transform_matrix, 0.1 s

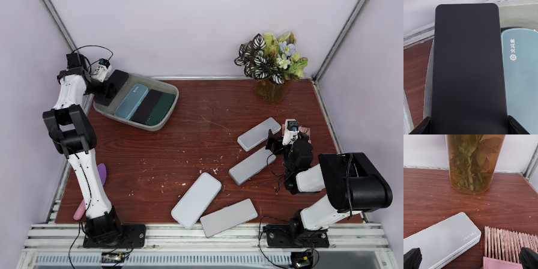R 362 -306 99, 96 -5 -26, -3 -100 7, 94. L 587 431 103, 56 -13 -82, -34 -94 -8, 68. Camera -111 10 846, 53 0 -85, 0 -100 0
right matrix: 0.267 -0.035 0.963 0.362 0.054 -0.997 -0.051 -0.306 0.962 0.065 -0.264 0.099; gripper: 0.094
left matrix: 0.755 -0.337 0.562 0.587 -0.322 -0.938 -0.129 0.431 0.570 -0.084 -0.817 0.103; gripper: 0.068

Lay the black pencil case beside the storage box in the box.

right matrix: 0.266 -0.035 0.963 0.362 0.054 -0.997 -0.051 -0.306 0.962 0.065 -0.264 0.099
left matrix: 0.757 -0.346 0.554 0.585 -0.327 -0.935 -0.136 0.431 0.565 -0.078 -0.821 0.078; gripper: 0.050
